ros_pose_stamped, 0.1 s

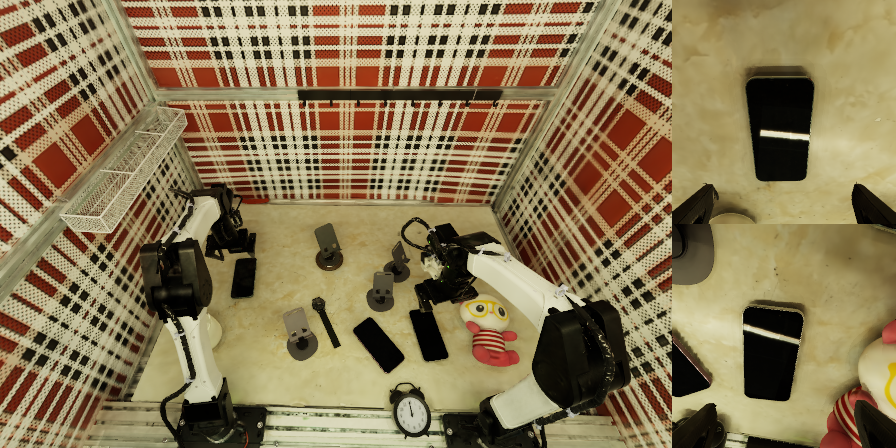R 267 -222 119, 0 1 -100, 29 -96 -1, 88. L 416 354 107, 4 -3 -100, 11 -99 3, 89. Camera -101 31 841, 66 3 -75, 3 -100 -1
right_pose: {position: {x: 0.2667, y: -0.2218, z: 0.1189}, orientation: {x: -0.989, y: -0.148, z: 0.002, w: 0.003}}
right_gripper: {position: 0.0883}
left_pose: {position: {x: 0.4159, y: 0.3536, z: 0.1069}, orientation: {x: 0.998, y: 0.058, z: 0.017, w: 0.014}}
left_gripper: {position: 0.0887}

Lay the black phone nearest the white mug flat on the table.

finished: true
